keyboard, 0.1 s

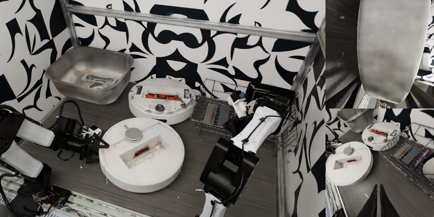R 231 649 588, -48 66 59, 86 20 48, 4. L -240 820 595, 95 29 -10, 29 -96 4, 78. Camera 892, 0 69 72, 100 0 0

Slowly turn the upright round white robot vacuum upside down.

R> x1 L> x27
